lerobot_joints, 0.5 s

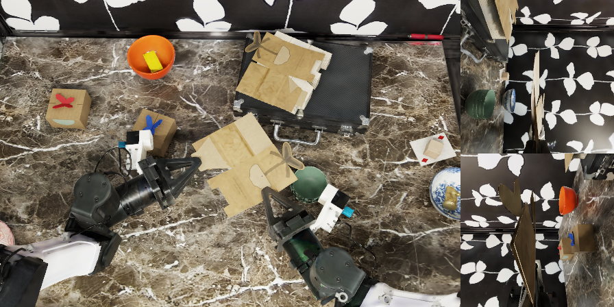R joints 55 80 13 66 25 90, 257 -55 171, 86 50 -2, -2 -1 -100, 2. L joints -19 90 23 66 40 -89, 314 79 173, 50 -86 -1, 2 0 100, 2. Camera -1 -3 939, 40 2 -92, 1 -100 -2
{"right_j1.pos": 55.3, "right_j2.pos": 80.1, "right_j3.pos": 13.0, "right_j4.pos": 66.4, "right_j5.pos": 24.6, "right_j6.pos": 89.8, "right_grip.pos": 2, "left_j1.pos": -19.2, "left_j2.pos": 90.4, "left_j3.pos": 22.6, "left_j4.pos": 66.3, "left_j5.pos": 40.3, "left_j6.pos": -88.9, "left_grip.pos": 3}

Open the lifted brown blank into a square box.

{"right_j1.pos": 55.1, "right_j2.pos": 77.9, "right_j3.pos": 13.6, "right_j4.pos": 63.6, "right_j5.pos": 24.3, "right_j6.pos": 89.8, "right_grip.pos": 16, "left_j1.pos": -19.4, "left_j2.pos": 88.7, "left_j3.pos": 22.5, "left_j4.pos": 64.5, "left_j5.pos": 39.7, "left_j6.pos": -81.0, "left_grip.pos": 0}
